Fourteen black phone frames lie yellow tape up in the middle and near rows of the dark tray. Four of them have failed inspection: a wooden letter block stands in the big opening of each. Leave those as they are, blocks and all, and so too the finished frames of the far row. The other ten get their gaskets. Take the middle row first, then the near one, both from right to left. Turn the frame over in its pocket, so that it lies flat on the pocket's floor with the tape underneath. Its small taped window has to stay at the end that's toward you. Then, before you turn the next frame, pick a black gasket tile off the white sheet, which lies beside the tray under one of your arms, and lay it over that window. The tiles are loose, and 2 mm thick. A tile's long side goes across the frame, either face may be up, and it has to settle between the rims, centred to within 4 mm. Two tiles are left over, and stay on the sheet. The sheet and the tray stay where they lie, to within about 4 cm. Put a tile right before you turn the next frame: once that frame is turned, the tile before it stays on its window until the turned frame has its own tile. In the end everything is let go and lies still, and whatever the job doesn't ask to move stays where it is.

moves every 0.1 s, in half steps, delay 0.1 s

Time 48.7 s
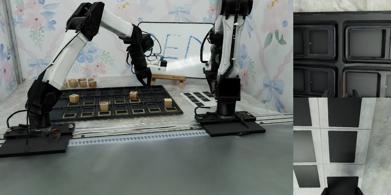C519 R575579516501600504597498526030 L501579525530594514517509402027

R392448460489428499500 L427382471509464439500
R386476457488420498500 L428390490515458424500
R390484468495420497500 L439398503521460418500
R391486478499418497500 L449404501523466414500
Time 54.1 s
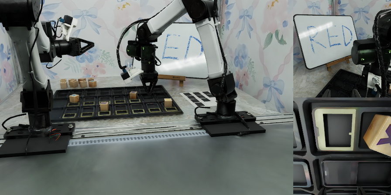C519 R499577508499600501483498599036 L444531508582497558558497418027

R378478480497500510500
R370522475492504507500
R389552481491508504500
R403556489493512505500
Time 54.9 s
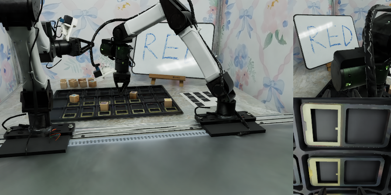C519 R471584505491600499482499598036 L444531508582497558558497418027

R492546498
R494536499
R491524500
R494518499
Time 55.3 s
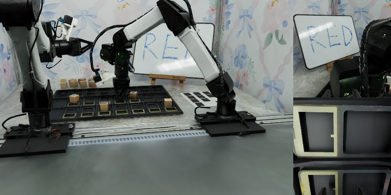C519 R470589506489599500483498599036 L444531508582497558558497418027

R497516496
R498516495
R501516494
R501516494
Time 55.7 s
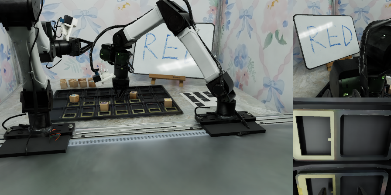C519 R469589506489599500483498599036 L444531508582497558558497418027

R501516494
R500510496
R499504497
hold
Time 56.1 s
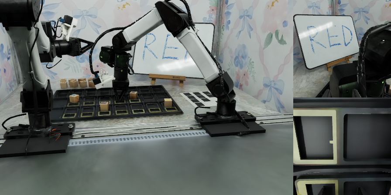C519 R470591505490599499484499599036 L444531508582497558558497418027

hold
hold
R502498501500500500463
R502498501500500500463
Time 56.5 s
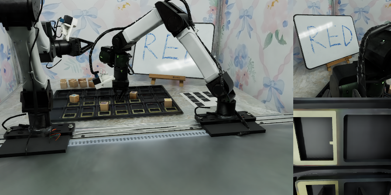C519 R470591505490599500485499599016 L444531508582497558558497418027

R502498501500500500484
R502498501500500500490
R500498500500500500490
R500498500500500500489
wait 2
R502480501
R502460501
R502414501500502504490
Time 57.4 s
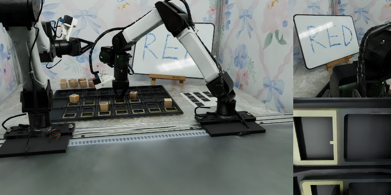C519 R470591505491600499485500599011 L444531508582497558558497418027

R499368502500504509490
R504356497499516534490
R514356492500526557490 L500498500
R525380484496532573490 L511500501500506500500
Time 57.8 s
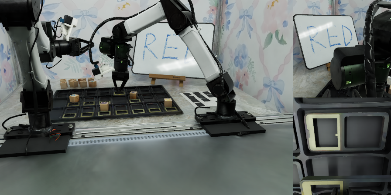C519 R472577503482598498489500599011 L444531508582497558558497418027

R513402493496534585490 L521502500501510498500
R492412498497530592490 L539506499503518499500
R481410501500526598490 L554508498504524497500
R478396502501520604490 L575508496505534498500
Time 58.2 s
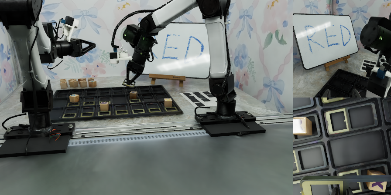C519 R482569498451587499507505600011 L448533508585497553553496415027

R479382504506514609490 L586506498510540499500
R484370505509506611490 L595500498513544498500
R488362500514500611490 L595498498515544497500
R493358496518492606490 L592496496516540495500
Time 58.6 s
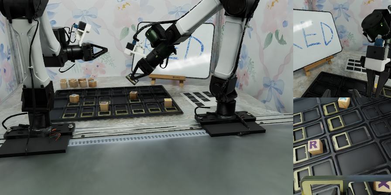C519 R485562496419559504513512598011 L462537507594496534534495406027

R498354492523484602490 L586496493516538495500
R502356492528480589490 L577496493514534496500
R507360488531478579490 L572496494514532496500
R508376486533478564490 L562496496511524497500
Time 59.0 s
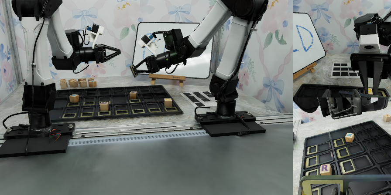C519 R487552495403524502505513599011 L474538507598493517517500401027

R511396485529482551490 L557498497508518498500
R510418487526484540490 L548496500505512498500
R511432488524486532490 L542496503504508497500
R508448493519492524490 L533498507
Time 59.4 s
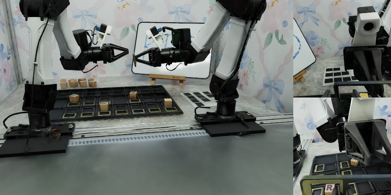C519 R488542493400505495495504600011 L482537505599492507508503400027

R506460497515496518490 L526502510
R505470498512498511490 L519502511
R503476502509500509490 L515502511
R504480505508502507490 L512504511
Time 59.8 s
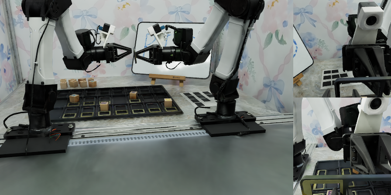C519 R488539492400501492492501600011 L484537505599491507507503400027

R504480505508502507490 L510504510
R504484505506502506490 L511504509
R501486503504502505490 L511502509
R502490501 L509502508
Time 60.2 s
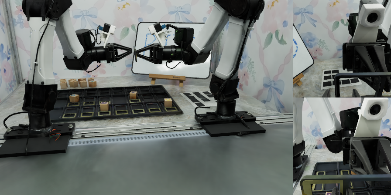C519 R489537492400499492492498600011 L485537506599491507507503400027

R500494500 L506502506
hold
hold
hold
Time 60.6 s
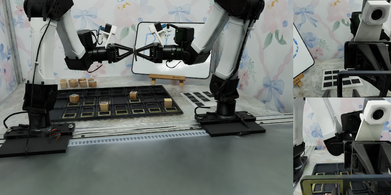C519 R489537492400498492492498600011 L485537507599491507508502400027

hold
hold
hold
L507498499500500500495
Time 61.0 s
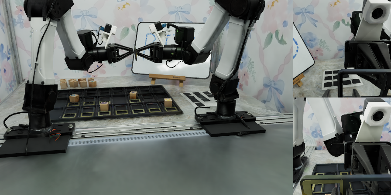C519 R489537492400498492492497600011 L485537507599491507508503400027

L516498500499500502495
L520498502
L519498504
L510498503
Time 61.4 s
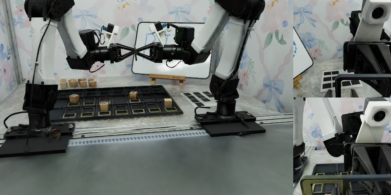C519 R489537492400498492492497600011 L488537506599491506507503400022

L503500502
hold
hold
hold
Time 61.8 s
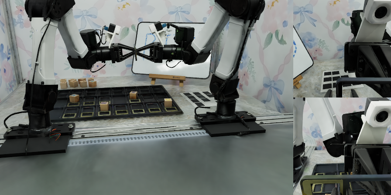C519 R489537492400498492492497600011 L489537507599492507507503400022

hold
L498498499500500500478
L498496499500500500478
L498496499501500498493
L499498497
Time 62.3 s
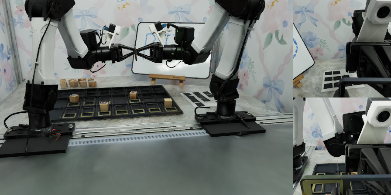C519 R489537492400498492492498600011 L489537507599492508508502400005

L499498497
L499496497
L499496497
L499498497
L499498497
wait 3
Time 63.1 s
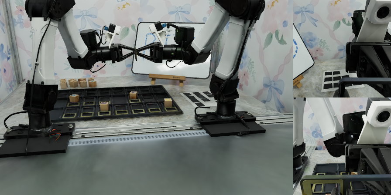C519 R489537492400498492492498600011 L489537507599491508508502400005

R499500502500500500521
R499500502500500500521
R499500502500500500518
L500506500
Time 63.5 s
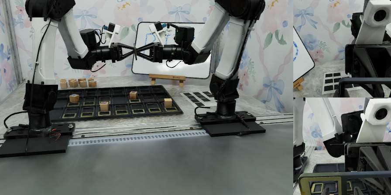C519 R489537492400498492492498600031 L489536507599490507508505400005

L500508500
L500508500495500504496
R518498501 L500508500495500504496
R537498503 L500506500
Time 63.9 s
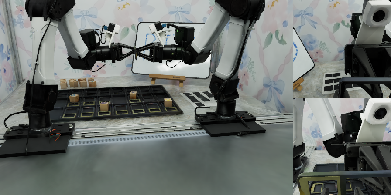C519 R489537493400498493493498600031 L489537507599491507508503400005

R571504503493508496500
R597510495483514493500
R593526490467526486500 L494502503498490503496
R575544489453536481500 L489512508494480506496
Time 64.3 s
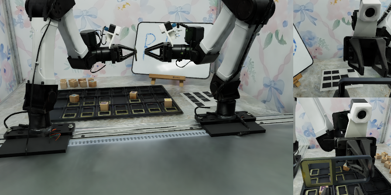C519 R503536496400499507507500600031 L489538507599492508508501400005

R559566492438542475500 L482528515487468516496
R560584504430548470500 L478542527483458522496
R566596514425554463500 L473556535478452536496
R571606512422558459500 L470570538475448545496
